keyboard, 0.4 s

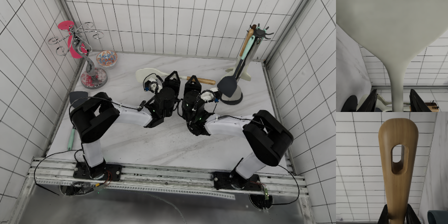R 128 643 550, 16 1 99, 1 100 -2, 19. L 46 650 570, 22 1 98, 1 -100 1, 44. Camera 867, 2 86 51, 100 -3 0

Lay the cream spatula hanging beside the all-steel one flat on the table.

R> x19 L> x44
